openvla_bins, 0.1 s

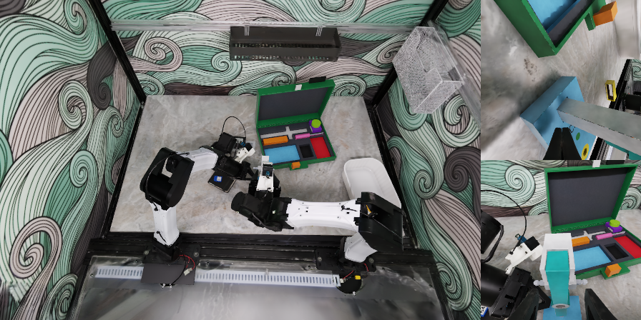R 83 47 871, 10 -70 71, 99 10 -4, 45. L 51 71 1009, 78 41 47, 53 -4 -85, 0. Camera 956, -1 -51 -86

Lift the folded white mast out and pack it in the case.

128 126 130 128 128 128 124 128 129 130 128 128 128 0
